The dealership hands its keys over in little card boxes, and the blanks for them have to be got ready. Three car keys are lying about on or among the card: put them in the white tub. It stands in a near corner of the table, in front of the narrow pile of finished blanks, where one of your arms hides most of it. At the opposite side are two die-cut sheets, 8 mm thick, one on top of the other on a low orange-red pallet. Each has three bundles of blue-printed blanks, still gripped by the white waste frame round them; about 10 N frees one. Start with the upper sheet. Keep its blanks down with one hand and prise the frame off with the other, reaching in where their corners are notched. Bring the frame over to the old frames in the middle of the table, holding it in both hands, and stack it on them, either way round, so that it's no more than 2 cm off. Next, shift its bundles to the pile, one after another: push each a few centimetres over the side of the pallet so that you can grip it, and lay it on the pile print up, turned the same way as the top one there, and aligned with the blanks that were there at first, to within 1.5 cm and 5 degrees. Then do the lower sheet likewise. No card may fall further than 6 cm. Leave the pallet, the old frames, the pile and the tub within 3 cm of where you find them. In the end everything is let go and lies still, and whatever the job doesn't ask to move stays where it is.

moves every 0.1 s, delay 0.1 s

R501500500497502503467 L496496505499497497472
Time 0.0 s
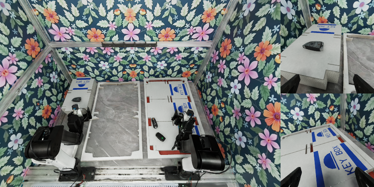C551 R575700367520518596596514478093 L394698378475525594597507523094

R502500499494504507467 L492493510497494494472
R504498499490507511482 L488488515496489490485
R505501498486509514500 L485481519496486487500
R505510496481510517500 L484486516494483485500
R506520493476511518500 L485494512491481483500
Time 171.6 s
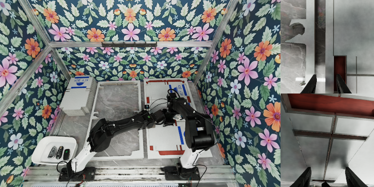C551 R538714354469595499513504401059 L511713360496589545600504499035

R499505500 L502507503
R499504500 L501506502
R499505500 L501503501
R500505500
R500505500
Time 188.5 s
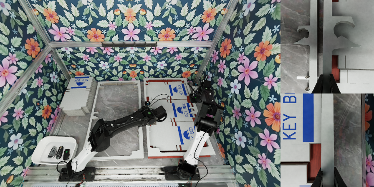C551 R605716403498590544600500505017 L511704360496589545600505500012

R499481499 L499499501
R499478500
R499476500 L499499501
R499475500 L499499501
R498475500
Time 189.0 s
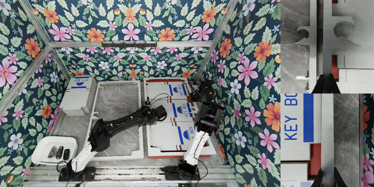C551 R606714403498590543600500505017 L512703360496589545600504500012

R498474499 L498500501
R497474499 L498500500
R497476499 L497501500
R496478498 L497501500
R496479498503499501490 L497502500
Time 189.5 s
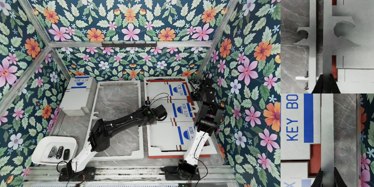C551 R606712403499590543600499504017 L512702361497589545600503500012

R496480499503499501490 L497502500
R496480499503499501490 L497502500
R496480499503499501490 L497502500
R496480499503499501490 L497501500
R496481499503499501490 L497501500
R496482499503499501490 L497501500
R496486500 L497503500
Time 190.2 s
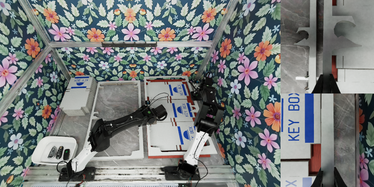C551 R606709403500589545600498504017 L512702361497589546600503500013

R496493499 L497503499
R496498499 L497504499
R496502499 L497504499
R496502499 L497503499
R496502499 L498503499
R496502499 L498503499
R497502500 L499503499
R497502500 L499503499
R497502500 L499503499
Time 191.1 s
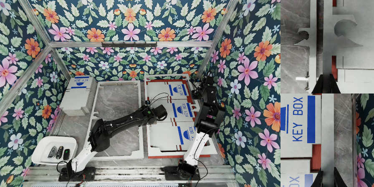C551 R606707403500589546600498505016 L512702361497589546600504500013

R497502500 L499503499
R497502500 L499503499
R497502500 L499502499
R498502500
R498502500
R498502500
R498502500
R498502500
R499502500
R499501500
R499502500
R499501499
R489501500 L490501499
R478501499 L480501499
R465501499 L467500498
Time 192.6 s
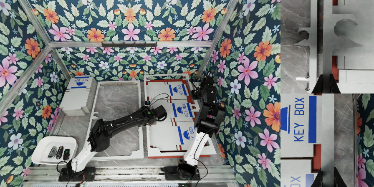C551 R603708403498589545600499506017 L510704360496589546600505501013

R459497500 L459494500
R459490501502502498490 L459491503501502498490
R462488501503503497490 L461490505502502496490
R465490500503503497490 L462492505502503496490
R465493500503503497490 L463494505501503496490
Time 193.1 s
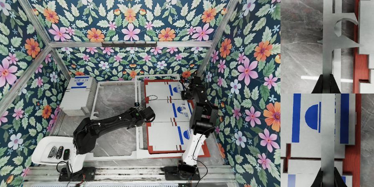C551 R583708403495590544600502508017 L490704358493589546600507502013

R465494501503503497490 L463494506501503497490
R465493502503503497490 L463493506501502496490
R464492502503503496490 L463493505501502496490
R464492502504503496490 L462493505502502496490
R464492502504503497490 L462492505502502497490
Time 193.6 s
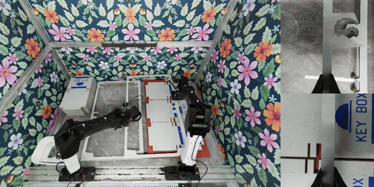C551 R567709402495591542600502508017 L474705358493589545600507502013

R464492503504503497490 L463492506502502497490
R464491504505503497490 L462492507503502497490
R463491504505503496490 L461493506503502497490
R462491505505502496490 L461493506503502497490
R462490507505502497490 L461492507503501497490
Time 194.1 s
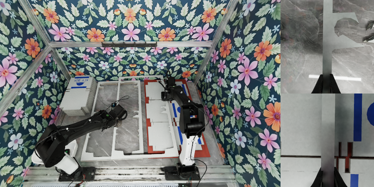C551 R547709400496591541600502507017 L454705357494590543600507501013

R462490509506502497490 L462492508504501497490
R460491511506501497490 L461492508504501497490
R458495512505501498490 L459493508504501498490
R457499512504501498490 L458493507504501498490
R456501512504501498490 L458494506504501499490
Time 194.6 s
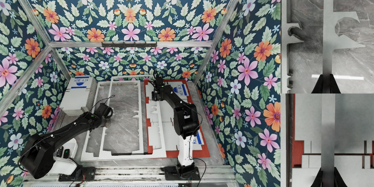C551 R531707399498591542600500506017 L437705357496591542600505501013

R456501512505501498490 L459493506504501499490
R457499513505501499490 L459492507505501499490
R457498514506501499490 L459492508506501499490
R457498514506501499490 L459492509506501499490
R460499515506501499490 L463492509506501500490
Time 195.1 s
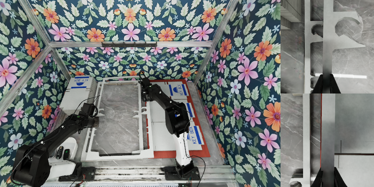C551 R514708398498591540600499506017 L420706356496591541600504501013

R471499515507501499490 L473491510506501500490
R479504516507501499490 L481496510507501500490
R483508516508501499490 L486500511507501500490
R484510518508500499490 L487502512508500500490
R487507520509500500490 L490498513508500500490
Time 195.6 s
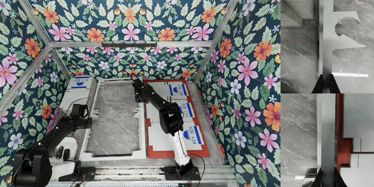C551 R504711396499593538600498506017 L410710354497592538600502501013

R490505522510500500490 L494497516509500501490
R493504524511500500490 L496496517510500501490
R494506524510500500490 L497497517509500501490
R494509523510500501490 L497498515508500501490
R494511522510500501490 L497499515507500501490
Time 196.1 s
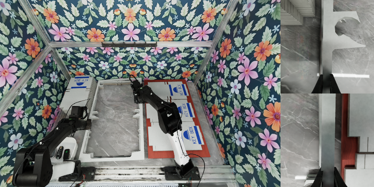C551 R503713396500593538600498506017 L409713355498592540600502500013

R494512522510500501490 L498500514507500501490
R494509522510500501490 L498497514507500501490
R493506523510500500490 L498494514508499501490
R493503523510500501490 L498491514508499501490
R494503522510500501490 L498491514508499501490
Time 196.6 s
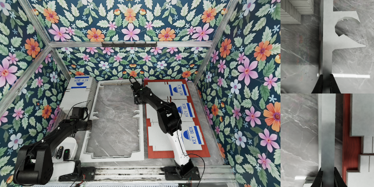C551 R503715396500593538600498506017 L409715355498592540600502500013

R494502523510500501490 L498490514507499501490
R494502522510500501490 L498490514507499501490
R494502521510500500490 L498490513507499500490
R496501519509500500490 L499491511506500499490
R498500516508500499490 L501492509505500499490
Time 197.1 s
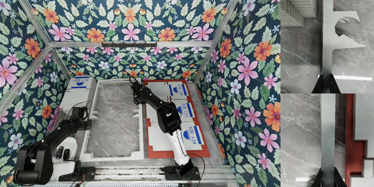C551 R502716398497592540600500506017 L408715356495591542600505501013

R501500512506501498490 L503493507504500498490
R503501509505501497490 L504494505503501497490
R504501505503501497490 L505495503502501497490
R505501503502501497490 L505495503502501497490
R506502502501501496490 L506496502501502497490
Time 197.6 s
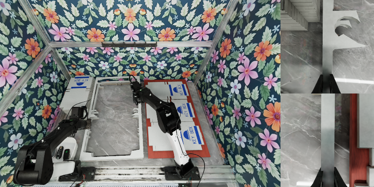C551 R500716401495589545600502507017 L407714358493589544600506502013

R506502501501501497490 L505496502501501497490
R506502501500501497490 L505496502501501497490
R505502500 L504496502
R504500500 L503496502
R503500500 L502496502
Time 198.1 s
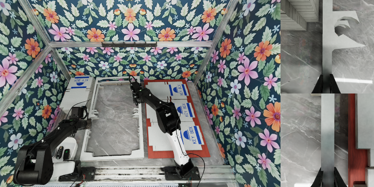C551 R501716402497589546600500507016 L408714358495589544600504502013

R503500500 L502496502
R503500500 L501496502
R502500500 L501497502
R502499500 L501497502
R502499501 L500498502
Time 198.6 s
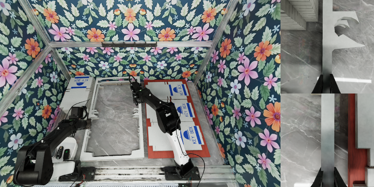C551 R501716401497589545600499507016 L408713357496590544600503502012

R502500500 L500498502
L500498502
R502501500 L500499502
L500499502
L500499502
L500499502
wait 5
R500502499 L498502502
R499505499 L497504503501501501490
R498509499500502500490 L495508503
R497513498 L494512504
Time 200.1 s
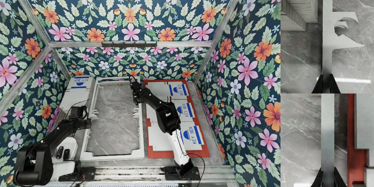C551 R501716402498589545600499507016 L408713358497589545600503502012

R498517497 L495517503
R499520496 L496520500
R500521494 L497521497498501500490
R500518494 L498519496
R500517494 L498518496
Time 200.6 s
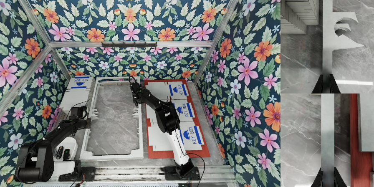C551 R500719403497589546600500506016 L407715360496588547600504501012

R500517494 L498519496
R500519494 L498520495
R500516494 L499518495
R500513494 L499516495
R499510496 L498513495
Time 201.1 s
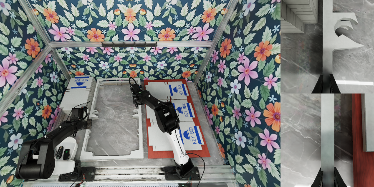C551 R501722402498589546600500505016 L407718360497589546600504500012

R499509496 L498512495
R499509496 L498512495
R498509496 L498511495
R498507497 L498510496
R497505498 L498507497
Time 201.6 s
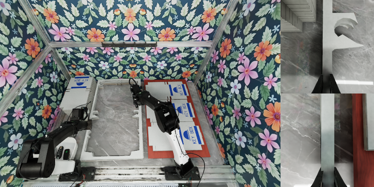C551 R501724401499589545600499505017 L407720359498589546600503500012

R497502499 L498504497
R497502499 L498504497
R497501499 L498503497
R497501499 L499503497
R498501499 L499503497
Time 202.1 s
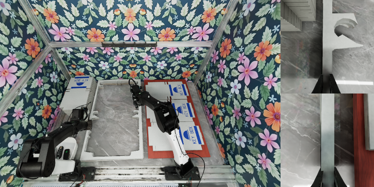C551 R501724401500589545600498505017 L407720359498589547600503500012

R498501499 L499503497
R498501499 L498503497
R498501499 L498503497
R498501499 L498503497
R498501499 L499502497
R498501499 L499502497
R498501499 L498502497
R498501499499500502518 L498502497499500501522
R497501499499500502518 L498502497499500501522
R497501499499500502516 L499502497498500501518
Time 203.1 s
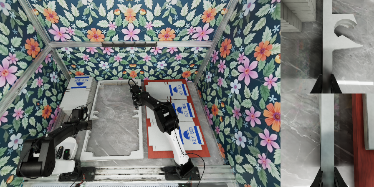C551 R501724402501588547600497504025 L407720360498588547600503499024

R496501498498498503500 L499503495497499500500
R499496499498498503500 L499503494497498500500
R501493501499499503500 L499502494497498500500
R501483501 L500493495497498499500
R501473501 L499483496
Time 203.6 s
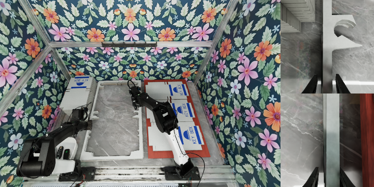C551 R500727400500589545600498504034 L407721359498589546600503498033

R503461500 L504473498499499497500
R504449501 L510464501501500495500
R512448496502499501466 L520467497499501489510
R520448492502500501466 L528475492496503484510
R529456486501499501487 L538484486493504479506
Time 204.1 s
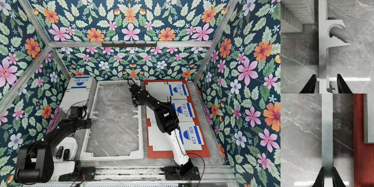C551 R501720399499590543600499505007 L409713358502590544600499497040

R537468479499499500500 L544489484492505477500
R542480475497499499500 L548489484493505475500
R541484475 L548488486494505473500
R538484477499498500500 L548488488494505473500
R536481478500498501500 L549489487493505472500
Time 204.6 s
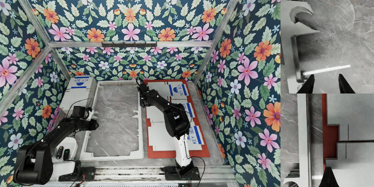C551 R517714388501593537600498503000 L426713352530590533595471492043

R535480481501497502500 L550491486492505472500
R536482481501497502500 L550495484491505472500
R536484480501497501500 L549497483491505472500
R536486479501497501500 L549496484491506472500
R535487479501497501500 L549493487492505472500
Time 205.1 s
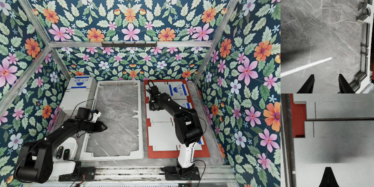C551 R533712378500594534600499503000 L443713346558579520582443490043

R536487479500497501500 L549492488492505471500
R536487479500497500500 L549491488493505471500
R536488478500496500500 L548490489493506471500
R536490475499496500500 L548489490493506471500
R536491474499496500500 L548488492494506471500
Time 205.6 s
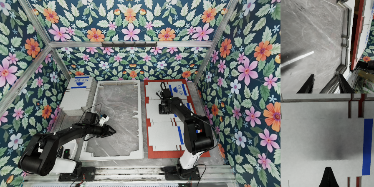C551 R547710371500595532600499502000 L459716340577563508563423493043

R536492473498496500500 L548488492494505471500
R535493472497496500500 L548487493495505471500
R535494472497495500500 L546486496498504473500
R534494471497495500500 L545485500500504475500
R534495470496495500500 L540483504503503480500
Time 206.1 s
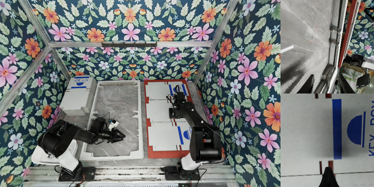C551 R563709361500596529600500501000 L477721333591541497541409503043

R534495469496495500500 L536482506505502484500
R533495469496494500500 L524479507506501488500
R533496468496494500500 L515480510506499491500
R532496469496494501500 L507484510505498494500
R531496469496494501500 L504489508504498496500
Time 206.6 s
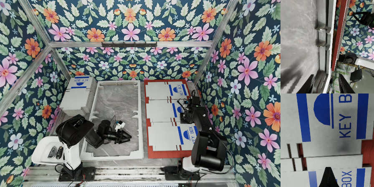C551 R579709351501597525600500500000 L487719332596528494529404502043

R530497469496493501500 L503492506503499497500
R529498468496493501500 L503494505503499497500
R529499468496493501500 L502495504502500498500
R527499470496493501500 L502497503
R516499478497493501500 L501498502
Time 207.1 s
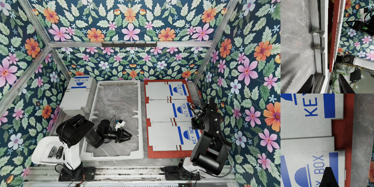C551 R595709341501598520600499499000 L488717333597526496526403500043

R512499482497493502500
R510499484498494502500
R511500485498495503500
R511499487498496502500
R505498492499495502500
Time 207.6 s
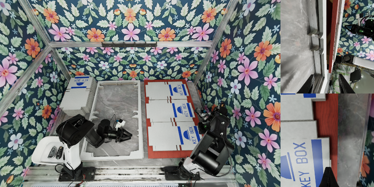C551 R603710334501598517600499501000 L488717334597526496526403499043

R503496495499496502500
R504494495500496502500
R505494495500497502500
R505495494
R504495494499498502500
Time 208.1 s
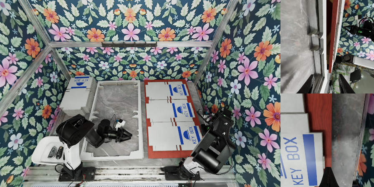C551 R607711332500599516600499503000 L488717334597526496526403499043

R504495495499498502500
R503495496
R501495497
R499495498
R498495499
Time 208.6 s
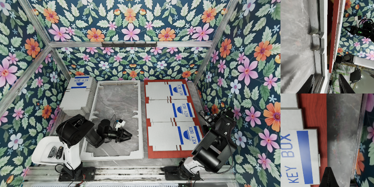C551 R609711330500599516600499504000 L488717334596526496526403500043

R498494499
R498495499
R498497499
R498499499
hold
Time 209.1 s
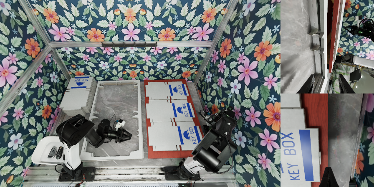C551 R608710330498599515600501505000 L488717334597526496526403500043

hold
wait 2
R500506502
R499512504
R499518504
R497524502
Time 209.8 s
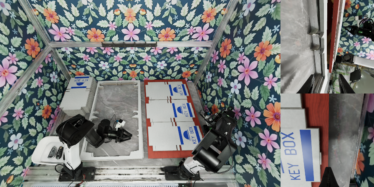C551 R609711330498599516600501505000 L488717334597526496526403499043

R497524501
R498521501
R499514503
R498510502
R497507501
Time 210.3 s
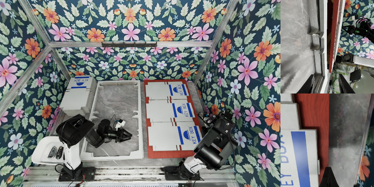C551 R609717330498599515600501505000 L488717334597526496526403499043

R496507500
R495506499
R495506499
R496505499
R498503500
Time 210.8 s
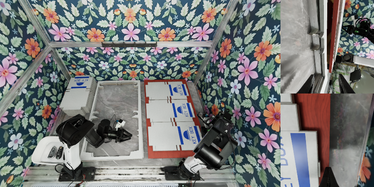C551 R608718330498599515600501505000 L488717334597526496526403499043

R494501500
R488501500
R480500499
R474500497
R470500496
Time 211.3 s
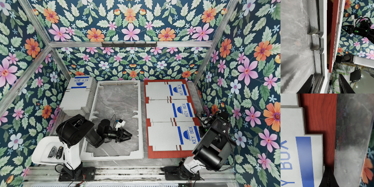C551 R604718332500599517600499505000 L488717334597526496526403499043

R467500495
R466500494498502503500
R467500493498502503500
R476500493498503503500
R479500492498503503500
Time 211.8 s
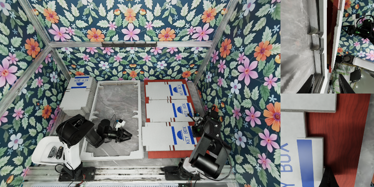C551 R594718333501598518600498506000 L488717334597526496526403499043

R481500493498502502500
R480500493498501502500
R481500493498501502500
R488500492498501502500
R489500492498501502500
